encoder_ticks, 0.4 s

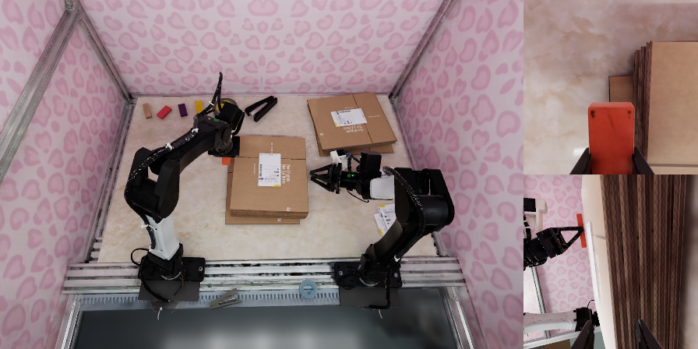R joints 0 100 32 24 -69 48, 309 -146 81, 24 94 -26, -8 -24 -97, 32. L joints -24 105 79 -46 -8 -23, 387 161 94, 33 2 -94, 2 -100 -1, 29. Camera -158 34 941, 48 0 -88, 3 -100 1
2046,3188,2411,2316,1260,2591,32,1775,3244,2952,1527,1955,1791,29

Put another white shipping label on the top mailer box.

2046,3188,2411,2316,1260,2591,31,1769,3239,2933,1533,1962,1793,12
